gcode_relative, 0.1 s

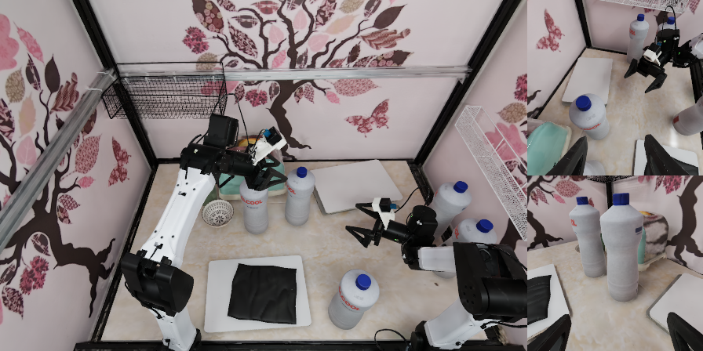R 352 -181 163, 50 86 -12, 86 -51 -5, 94. L 366 57 368, 24 -83 -50, -96 -28 1, 53. Camera -128 87 918, 66 1 -75, -1 -100 -2

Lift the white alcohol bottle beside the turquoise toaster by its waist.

T1 G91 G1 X6.6 Y6.9 Z-1.0 A0.4 B-0.1 C1.1 S94.7
T2 G91 G1 X0.0 Y0.0 Z0.0 A0.0 B0.0 C0.0 S53.6
